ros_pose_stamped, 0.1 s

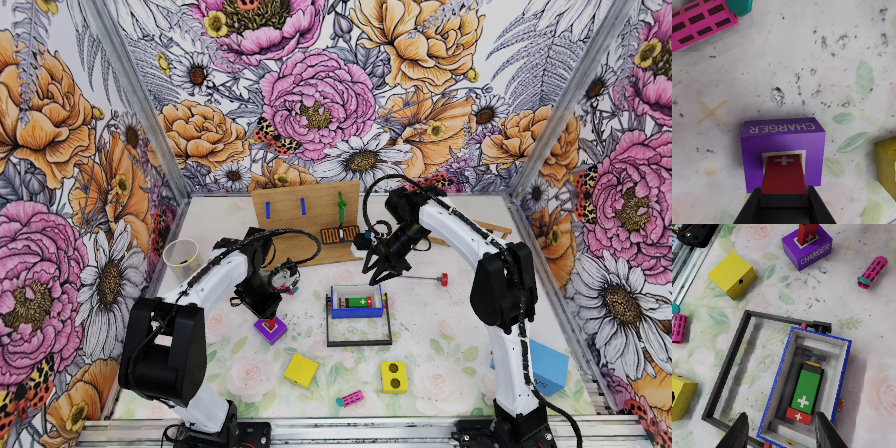R 324 -25 150, -35 61 -71, 93 33 -18, 39. L 263 228 82, -3 -13 -99, -67 -73 11, 26. Camera -134 67 880, 65 -1 -76, -1 -100 0
right_pose: {position: {x: 0.3235, y: -0.0246, z: 0.1497}, orientation: {x: -0.562, y: -0.735, z: -0.147, w: 0.349}}
right_gripper: {position: 0.0390}
left_pose: {position: {x: 0.2626, y: 0.2284, z: 0.0816}, orientation: {x: 0.931, y: -0.358, z: 0.012, w: 0.066}}
left_gripper: {position: 0.0258}

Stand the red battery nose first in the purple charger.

right_pose: {position: {x: 0.3232, y: -0.0247, z: 0.1498}, orientation: {x: -0.562, y: -0.735, z: -0.146, w: 0.349}}
right_gripper: {position: 0.0403}
left_pose: {position: {x: 0.2730, y: 0.2253, z: 0.0823}, orientation: {x: 0.930, y: -0.357, z: 0.064, w: 0.056}}
left_gripper: {position: 0.0147}
